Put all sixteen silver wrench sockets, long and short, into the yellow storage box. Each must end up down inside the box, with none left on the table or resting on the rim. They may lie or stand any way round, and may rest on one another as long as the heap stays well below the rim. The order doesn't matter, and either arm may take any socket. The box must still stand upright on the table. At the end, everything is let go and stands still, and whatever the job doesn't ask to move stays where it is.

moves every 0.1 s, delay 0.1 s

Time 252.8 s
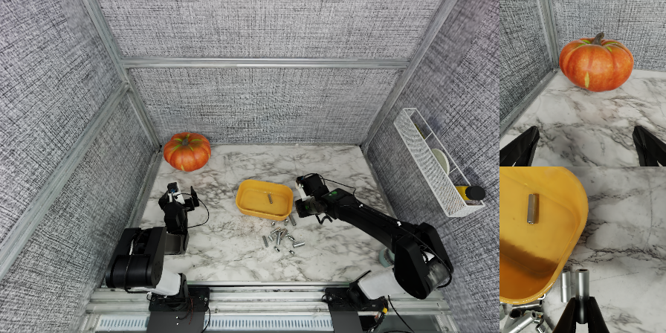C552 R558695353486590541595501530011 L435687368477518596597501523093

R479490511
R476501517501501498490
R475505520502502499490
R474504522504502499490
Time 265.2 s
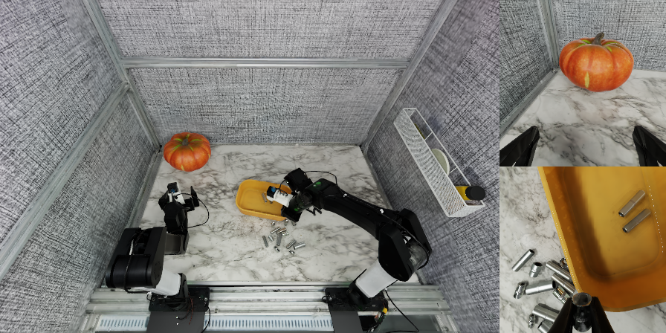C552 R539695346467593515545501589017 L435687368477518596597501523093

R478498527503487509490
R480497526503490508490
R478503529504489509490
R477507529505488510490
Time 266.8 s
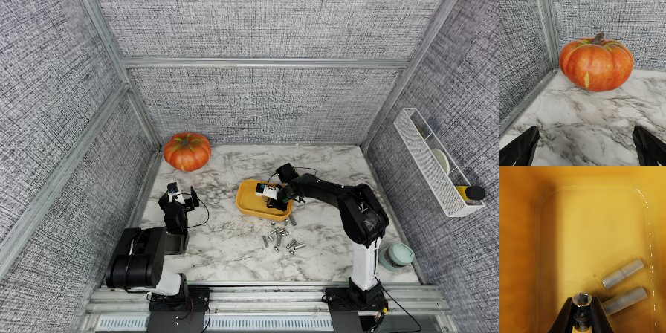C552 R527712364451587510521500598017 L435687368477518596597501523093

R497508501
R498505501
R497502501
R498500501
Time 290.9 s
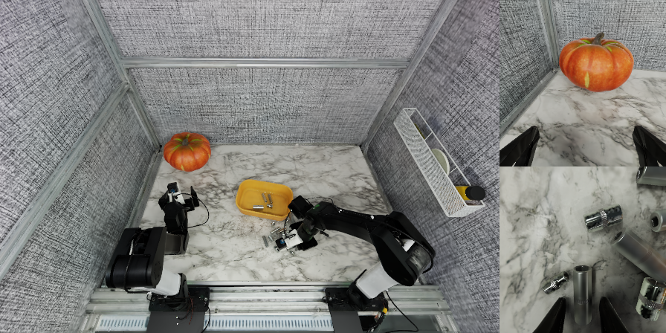C552 R552716320479597490460501592033 L435687368477518596597501523093

hold
hold
hold
hold
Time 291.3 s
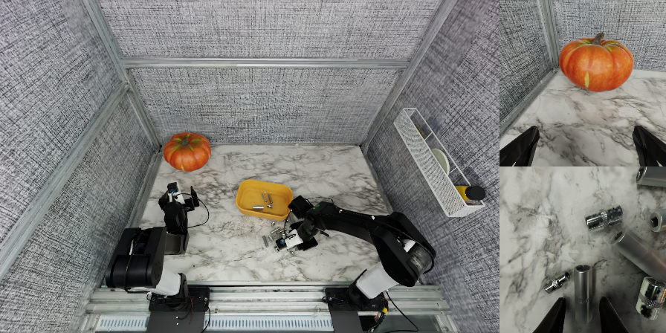C552 R552716320479597490460501592033 L435687368477518596597501523093

hold
hold
R500500501500500501468
R500500501500500501468
R500500501500500500487
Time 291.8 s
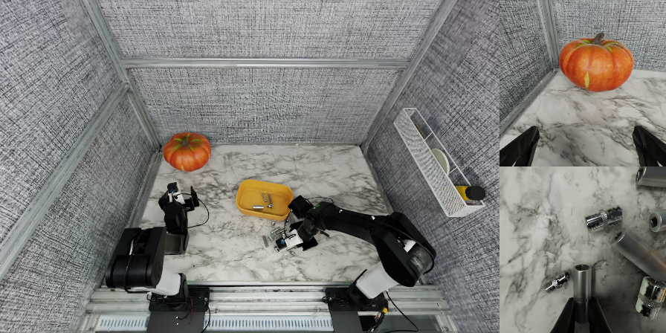C552 R552716320479597490460501592014 L435687368477518596597501523093

R500500501500500500487
R500500501500500500487
R498491503
R496481506500501501490
R490469514500506503490
R485460522501510505490
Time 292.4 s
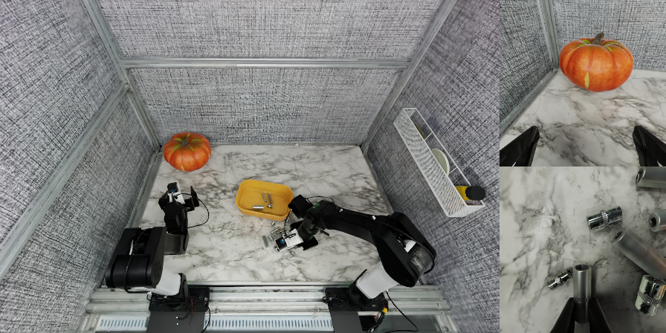C552 R551714321479597489460501592014 L435687368477518596597501523093

R481460527501514506490
R481463528499518506490
R480470529497520506490
R478475531496521506490
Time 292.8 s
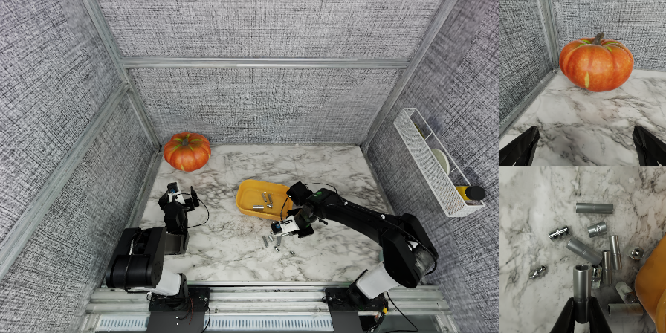C552 R545701329472596496469495595014 L435687368477518596597501523093

R483487523495517504490
R482492526496518505490
R480493530496520506490
R479492532497519506490
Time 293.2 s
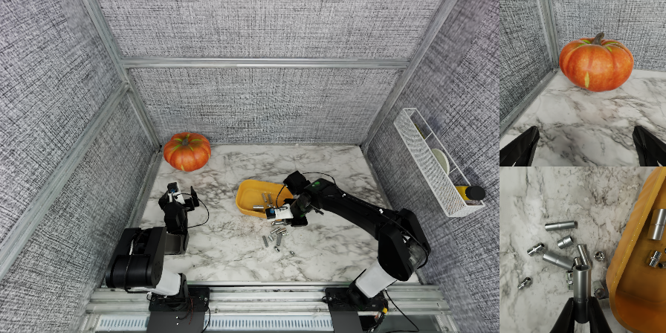C552 R540696337468595499484495599014 L435687368477518596597501523093

R475493537498520508490
R473496540499521508490
R474498539500520508490
R472502543501521509490
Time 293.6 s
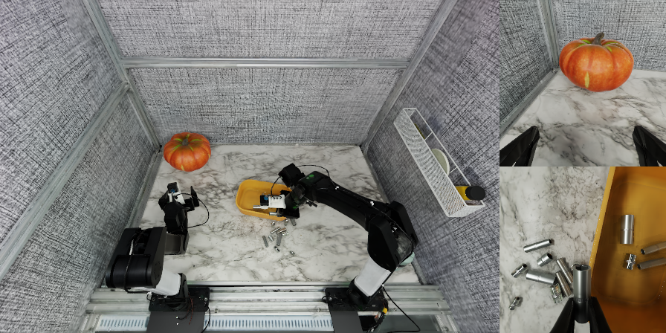C552 R534694345464593503501497600014 L435687368477518596597501523093

R471504544501522509490
R471505544501520509490
R470509546502520509490
R470513546503521509490
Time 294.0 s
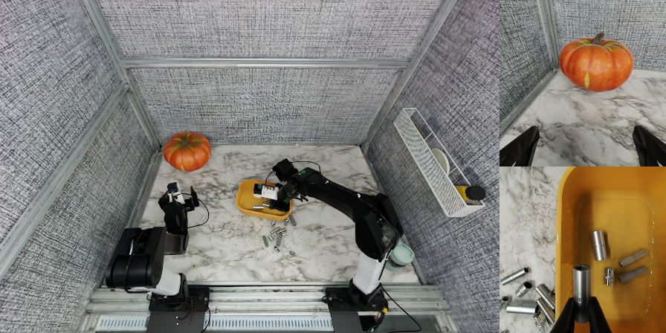C552 R527696354460591508519499598014 L435687368477518596597501523093

R471515545503520509490
R473520544504520509490
R475521540505517508490
R477520536505515507490
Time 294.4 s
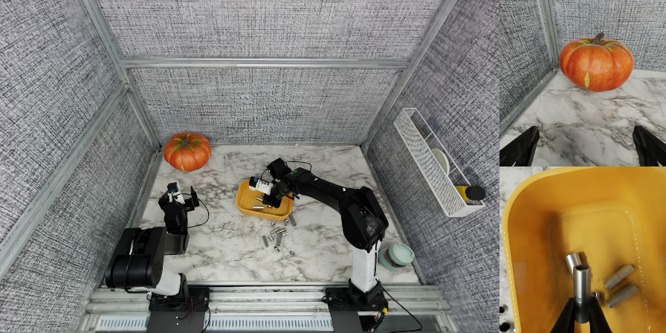C552 R521703363458590514536502593014 L435687368477518596597501523093

R478516532505513507490
R481509526505510506490
R484506522506507506490
R486506520506505505490
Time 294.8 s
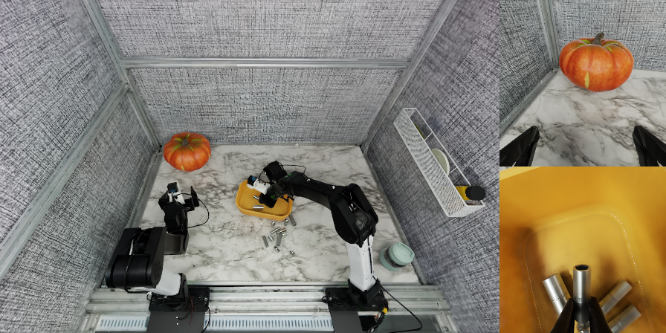C552 R519709368458589519545503589014 L435687368477518596597501523093

R487509517505504504490
R490513514504504503490
R491515512503503502490
R492515511503503502490
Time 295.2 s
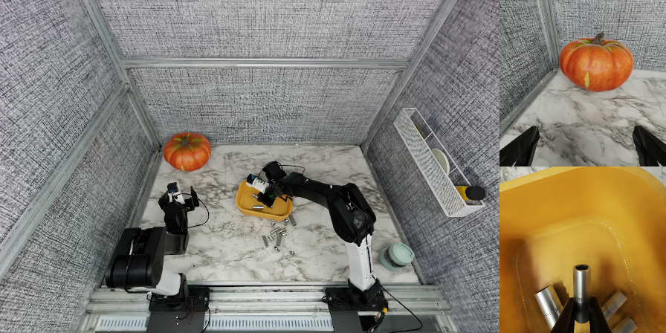C552 R517710371456587522547502588014 L435687368477518596597501523093

R492516510503503502490
R493516508502503502490
R494513508502502501490
R493510508502502501490
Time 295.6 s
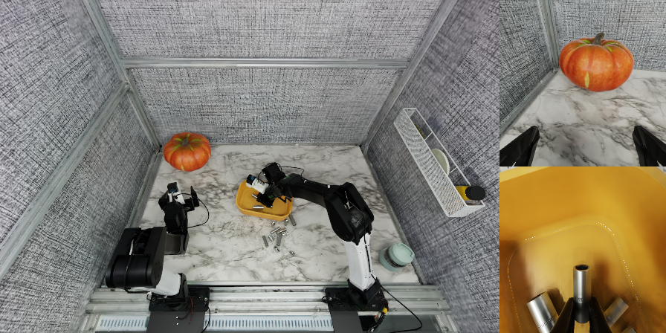C552 R517713372456587523548502588014 L435687368477518596597501523093

R493508507502502501490
R493507508503502501490
R494506508503502502490
R494506508503502502490
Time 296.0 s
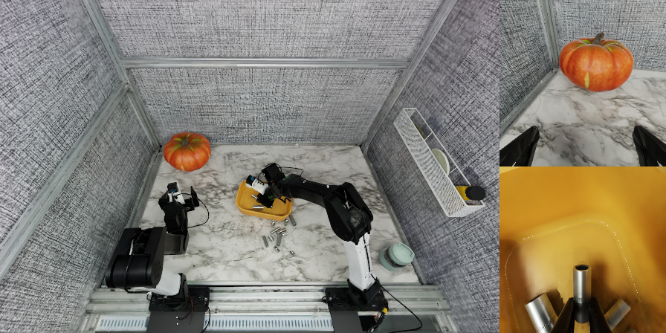C552 R516714372456587523548501588014 L435687368477518596597501523093

R495506506
R497504504
R498502502
hold
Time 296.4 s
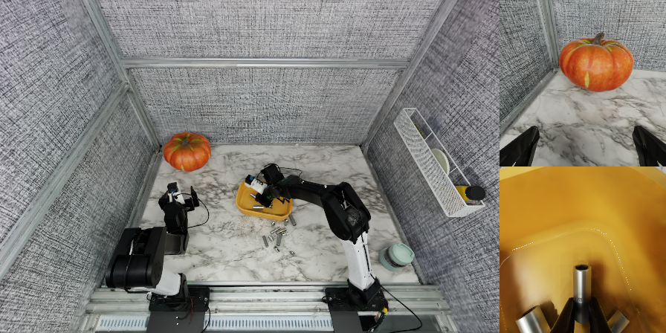C552 R515715373455585525549500587014 L435687368477518596597501523093

R501502499
R501502499
R501501498
R502501498
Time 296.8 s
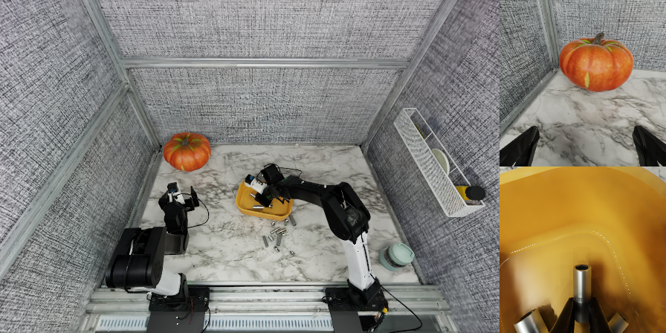C552 R515715374454585526550500587014 L435687368477518596597501523093

R501501498
R501501498
R501501498
R501501498
R501492498499500499520
R501482498499500499520
R503466496498500498516
R502447497499500498500
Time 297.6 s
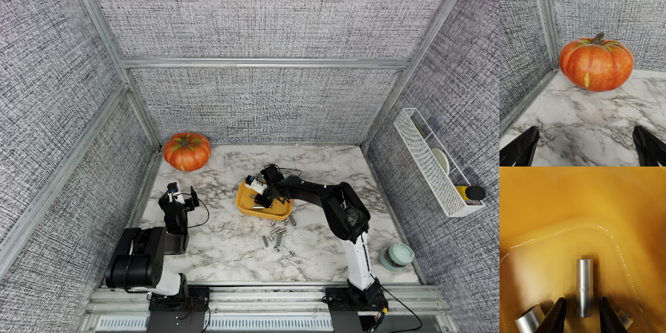C552 R516715372457587523550502587033 L435687368477518596597501523093

R507436488500500498500
R512431478501500498500
R518440468501500497500
R521454463500501497500
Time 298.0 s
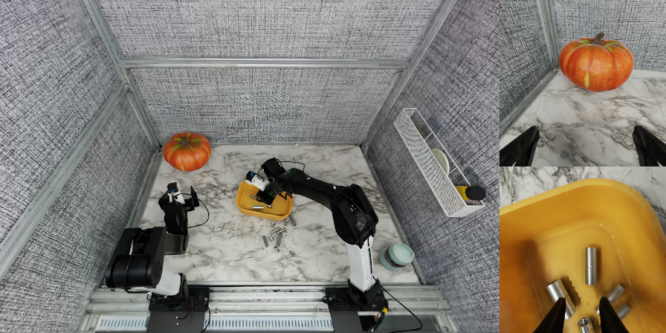C552 R518700368459588522549501587033 L435687368477518596597501523093

R519474470499501496500
R520483469498501496500
R520484469498502496500
R518483473499502497500
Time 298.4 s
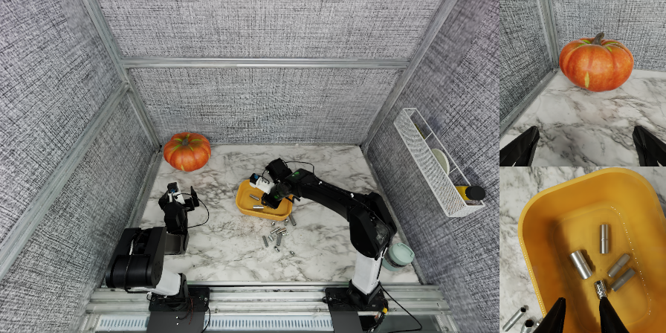C552 R523696358463591520550501587033 L435687368477518596597501523093

R517479472500501498500
R518480471501501498500
R517485473
R518486471500502498500
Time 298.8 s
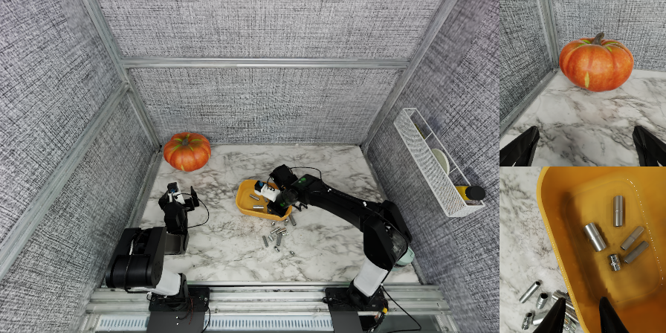C552 R529694349467593517550501587033 L435687368477518596597501523093

R519488469500502498500
R518490474
R518492472500501498500
R519494471500502498500
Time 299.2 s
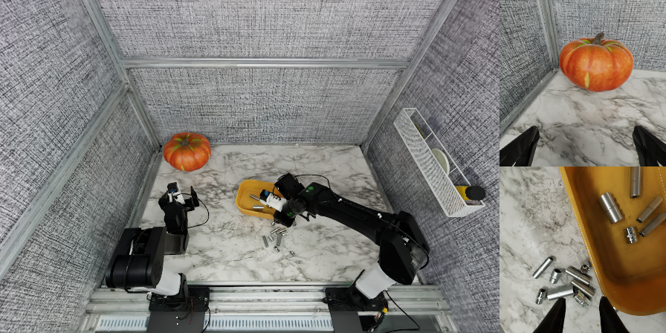C552 R534694339470594516550502586033 L435687368477518596597501523093

R516495475
R517497474500502498500
R517499474501502498500
R520507468500502497500
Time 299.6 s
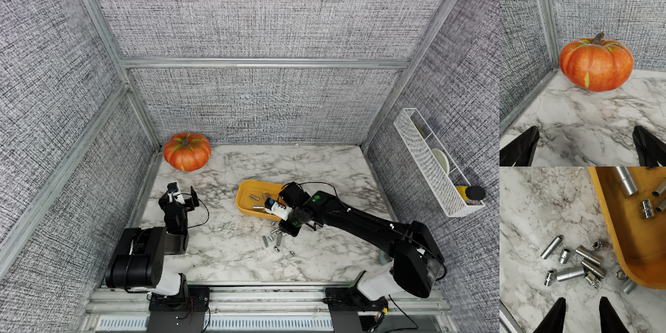C552 R539695330474595514551502586033 L435687368477518596597501523093

R520509468500502497500
R517513473
R515516477501502499500
R510519485502502500500
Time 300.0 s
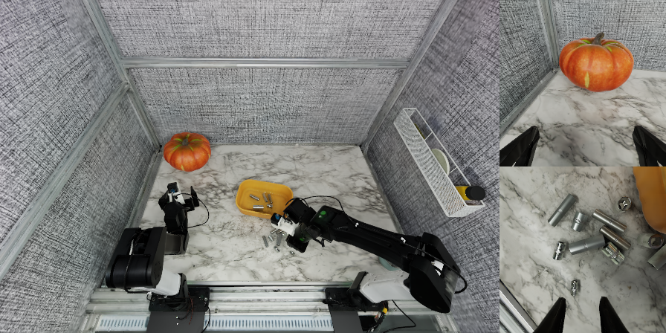C552 R546702318479597510551502586033 L435687368477518596597501523093

R504517492502502501500
R500514498503502502500
R497507502504502503500
R496506504504501503500
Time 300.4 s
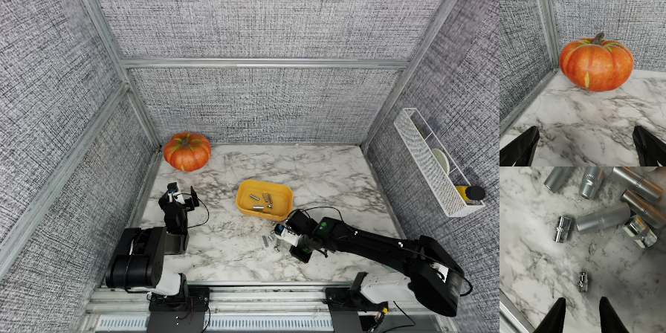C552 R550710312482598508551502586033 L435687368477518596597501523093

R495506505503501502500
R495506505503501502500
R496506504
R497506504
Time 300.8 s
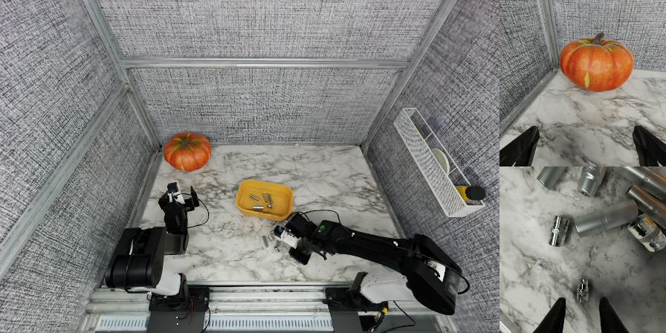C552 R550713312481598510552501585033 L435687368477518596597501523093

R497505504
R497506504
R497503504
R496500504
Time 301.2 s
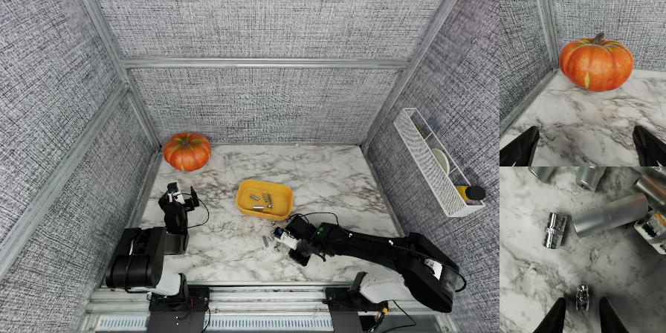C552 R550716312481598510552501585033 L435687368477518596597501523093

R496498504
R497498503
R498498503
R499498503
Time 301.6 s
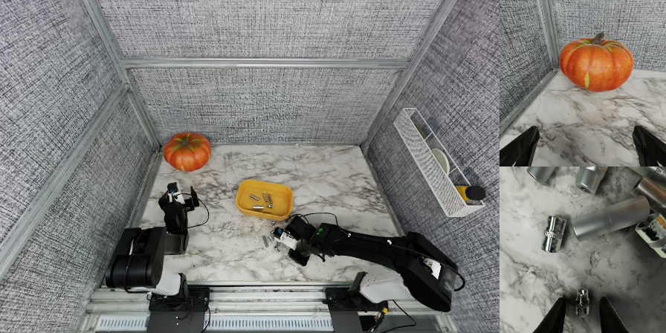C552 R549716313481598511552501585033 L435687368477518596597501523093

R499498502
R499498502
R499498501
R499498501
R499498501
R499498501
R499498500
R499498500
R499498501
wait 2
R499498501500500500468
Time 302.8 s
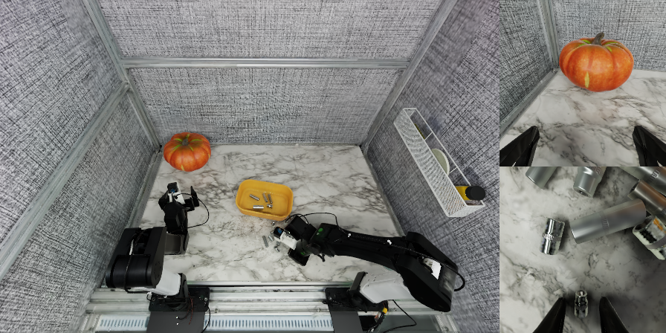C552 R549716313480597512553500585033 L435687368477518596597501523093

R499498501500500500468
R499498500500500500487
R499499500500500500491
R499498501500500500491
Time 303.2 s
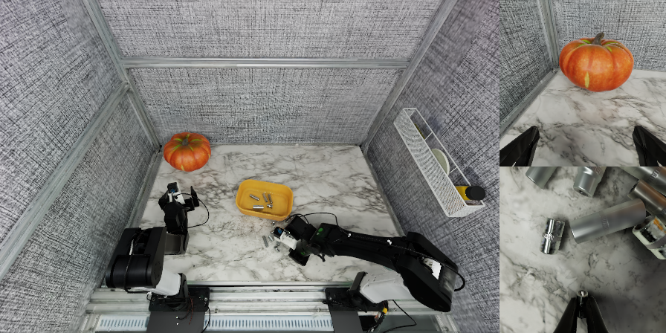C552 R549716313481597512553500585010 L435687368477518596597501523093

R499499501500500500491
R499490503
R500483504500501500491
R499473510500507500491
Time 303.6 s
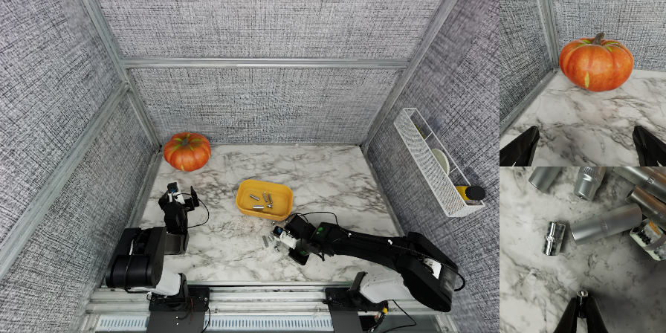C552 R548715314480597512553500585010 L435687368477518596597501523093

R499469514500512500491
R500470518499517499491
R503474520498520498491
R505479522497522497491
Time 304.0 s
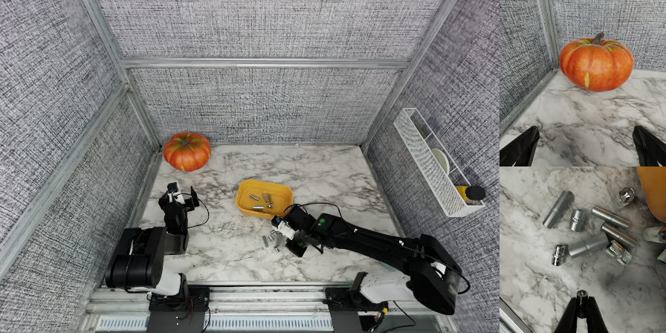C552 R545703319478596516560500580010 L435687368477518596597501523093

R505485523496523496491
R504491525495524496491
R503493527496524496491
R502495530497525496491
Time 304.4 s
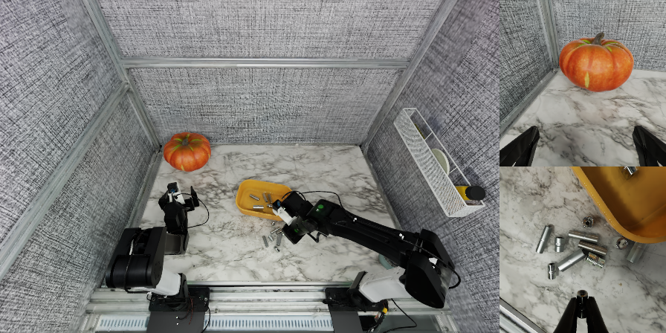C552 R543695327482596519576501566010 L435687368477518596597501523093

R501497532497526497491
R501501534497527497491
R501504536497527497491
R500509537498528497491
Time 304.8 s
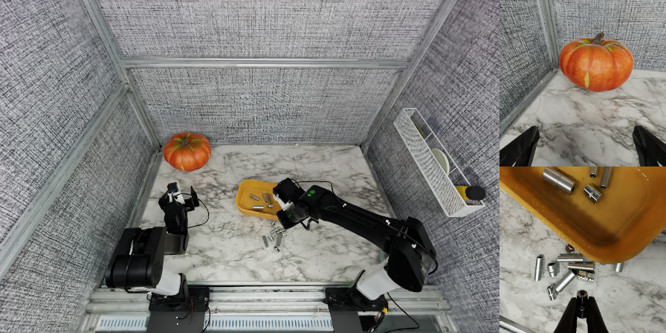C552 R540692339488597522590502543010 L435687368477518596597501523093

R500513537498528497491
R500519537498528497491
R500522537498528498491
R501528536499528498491
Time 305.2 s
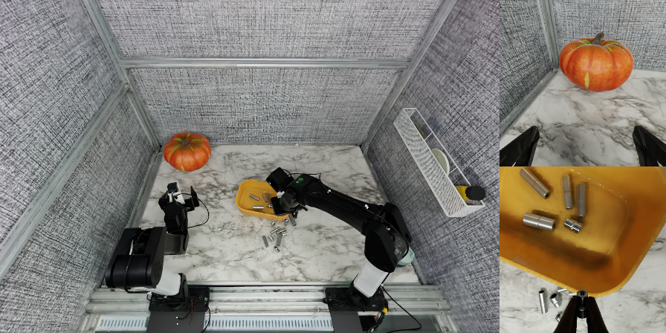C552 R537694349493597523598501522010 L435687368477518596597501523093

R502532534499528498491
R502536529499525498491
R502535526500522498491
R503531521501518498491
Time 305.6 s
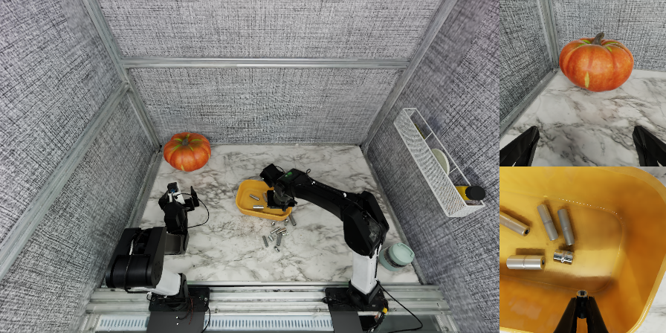C552 R536702358500598522600500498010 L435687368477518596597501523093

R503525518501515499491
R504522515502511499491
R505521512501508499491
R506521510501505498491
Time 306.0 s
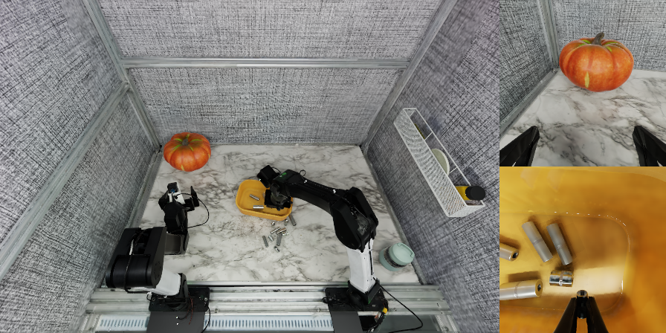C552 R535707361502598522599501486010 L435687368477518596597501523093

R507522508500504497491
R508523506500504497491
R509524505499503497491
R509524504499503497491
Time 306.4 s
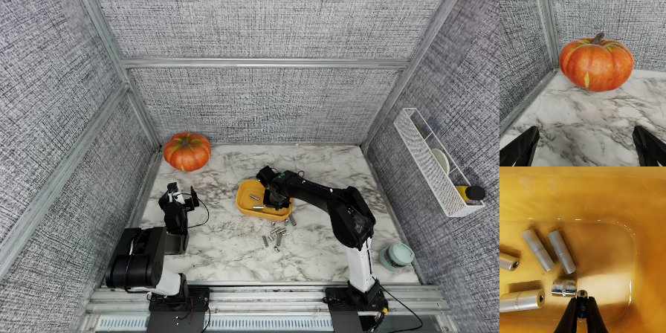C552 R534709363502597523599502483010 L435687368477518596597501523093

R510524503499503496491
R511522501498503496491
R512520500498502496491
R512518500498502496491
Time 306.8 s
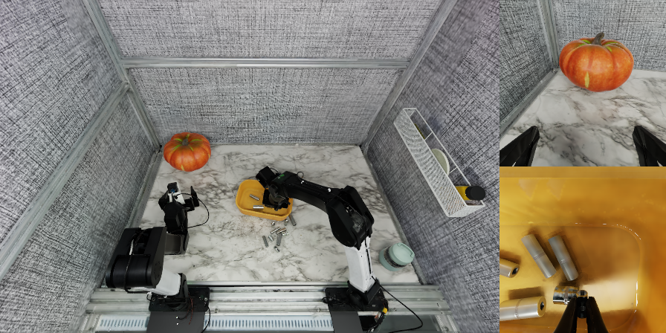C552 R533711364501597524598503483010 L435687368477518596597501523093

R512518500498502496491
R511517500498502496491
R510516499498502496491
R510516497497501496491
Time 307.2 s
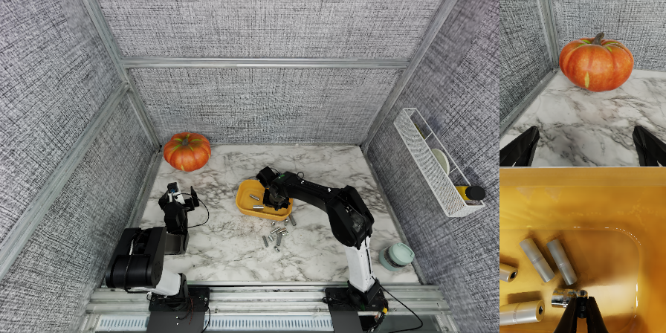C552 R534712365502597526598503482010 L435687368477518596597501523093

R507515494496501497491
R506514489494500497491
R505513485493499497491
R503507488494499498491
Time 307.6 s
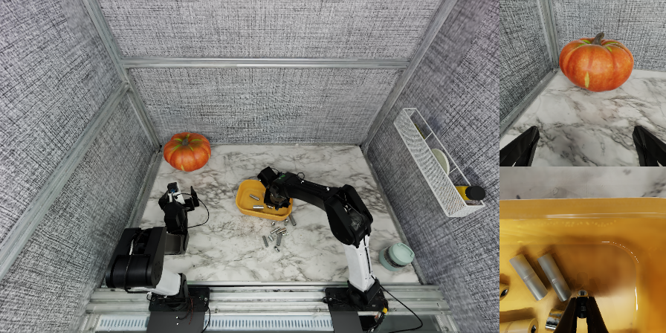C552 R536716366505597525598500480010 L435687368477518596597501523093

R499498495
R500498495
R500498496
R501498496
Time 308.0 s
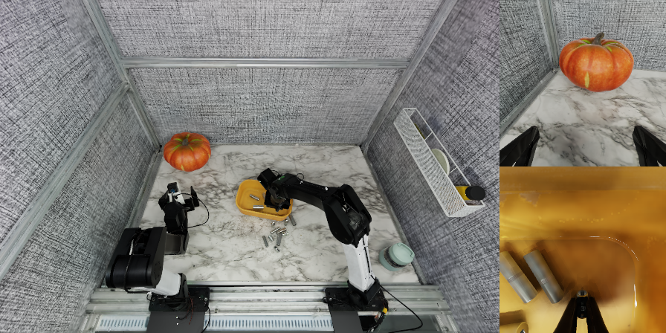C552 R536716366505597525598500480010 L435687368477518596597501523093

R500498496
R500498497
R499498498
R499498500
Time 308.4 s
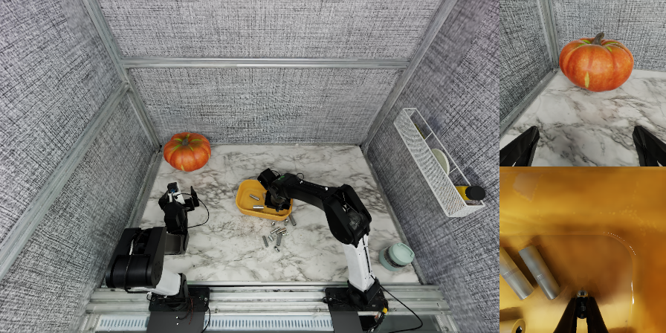C552 R537716365506597523598499480010 L435687368477518596597501523093

R499498501
R499498501
R498498501
R498498501
R499498502
R499498502
R499498502
R499489501501500501518
R499481501501499501518
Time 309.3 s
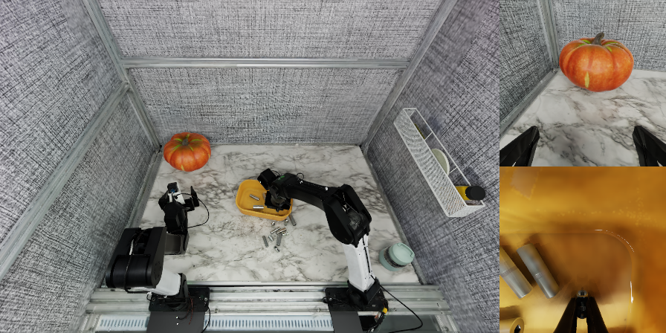C552 R537716364506597522598499480012 L435687368477518596597501523093

R497465501502497501515
R493450503504494503500
R488433501507490504500
R484420496509487505500
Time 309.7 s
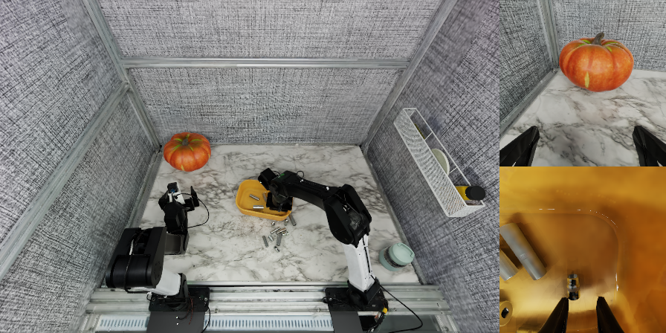C552 R539713360509599514598493482027 L435687368477518596597501523093

R484431498510489506500
R482445489510489506500
R483460481508489505500
R483468477508489504500
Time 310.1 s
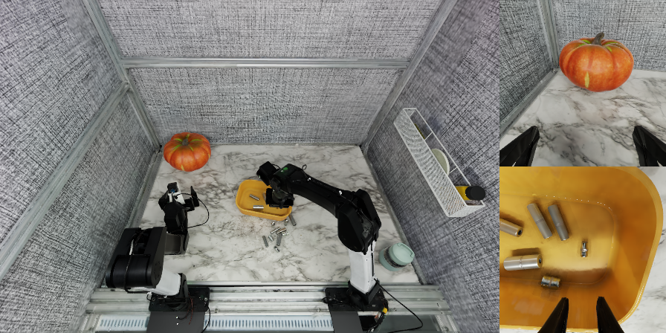C552 R535698354506599516600495494027 L435687368477518596597501523093

R480475473508488505500
R480482473509489506500
R483484486509492507500
R480489489510492508500
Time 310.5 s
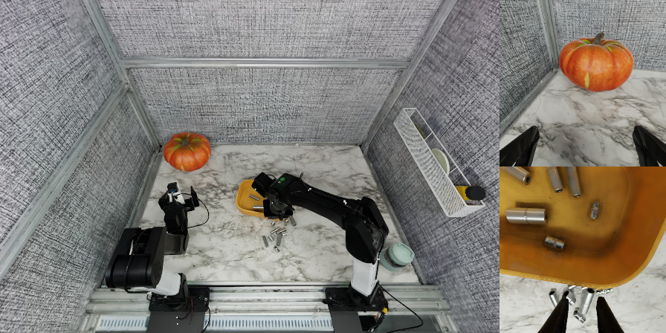C552 R533697340507599514599492507027 L435687368477518596597501523093

R477493491511492509500
R475500483511490509500
R471503482511489510500
R474496495512493511500
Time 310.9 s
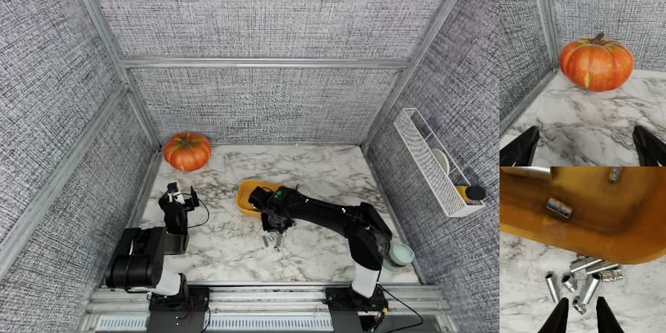C552 R531704330507599513598491517027 L435687368477518596597501523093

R474495501512495512500
R474494504512496513500
R475496502511496512500
R476494503511496512500
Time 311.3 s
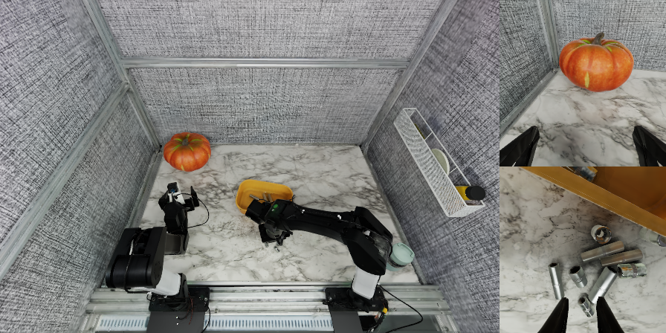C552 R529709325505599514597491523028 L435687368477518596597501523093

R476492506510498512500
R477491508510499512500
R477489509510499512500
R478490509510499511500
